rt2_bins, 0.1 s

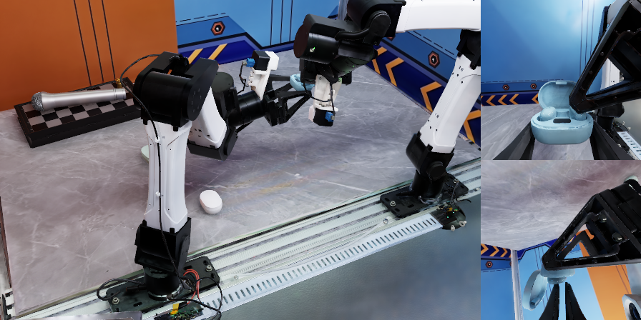R 180 -82 269, 76 2 -65, 20 95 26, 6. L 202 -78 228, -8 -98 19, -100 8 -1, 57. Camera -623 446 790, 71 -34 -61, -42 -91 0

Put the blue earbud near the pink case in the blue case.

0 128 128 127 128 128 128 241 128 128 128 128 128 129 126
